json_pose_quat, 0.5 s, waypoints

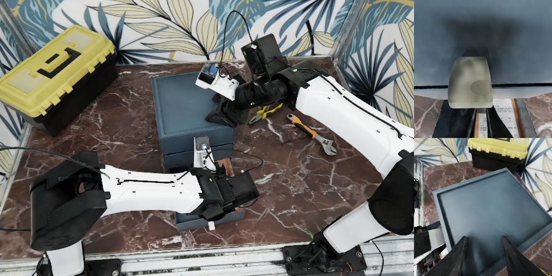R 319 -48 236, 28 67 -69, 94 -33 6, 60. L 241 -6 110, 86 12 -49, 12 -99 -4, 13. Camera -121 1 777, 55 -4 -83, -7 -100 0
{"right": {"position": [0.319, -0.048, 0.236], "rotation": [0.205, -0.744, -0.539, -0.336], "gripper": 0.060}, "left": {"position": [0.241, -0.006, 0.110], "rotation": [0.045, -0.863, -0.043, -0.501], "gripper": 0.013}}

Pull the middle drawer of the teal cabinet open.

{"right": {"position": [0.315, -0.052, 0.206], "rotation": [0.204, -0.756, -0.549, -0.293]}, "left": {"position": [0.126, -0.006, 0.118], "rotation": [0.070, -0.901, -0.051, -0.425], "gripper": 0.000}}
